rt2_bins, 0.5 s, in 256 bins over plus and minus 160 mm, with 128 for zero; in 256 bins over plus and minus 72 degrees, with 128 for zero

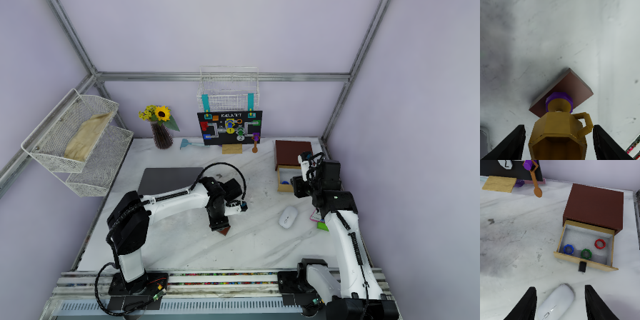R 296 -285 234, 72 15 -67, 20 -98 0, 47. L 209 21 71, 1 -1 -100, -96 -27 -1, 63. Camera -130 -54 881, 63 -1 -78, -1 -100 1

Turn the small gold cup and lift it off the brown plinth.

0 128 128 128 128 128 128 126 128 128 128 128 128 128 199
